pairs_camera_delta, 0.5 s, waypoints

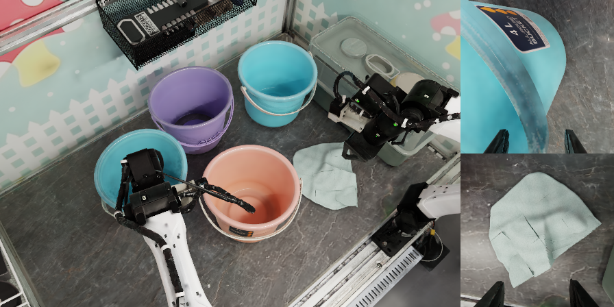R 300 -15 927, -24 33 91, 65 -64 41, 50. L -165 118 844, -20 14 97, 40 92 -5, 40. Camera 962, 0 -52 -86

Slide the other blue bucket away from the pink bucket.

R: position x=+7 y=-18 z=-32 rotation rx=+3.8 ry=-2.3 rz=+2.7 | L: position x=+1 y=+4 z=+9 rotation rx=+0.0 ry=+0.3 rz=-0.1 grip=-16
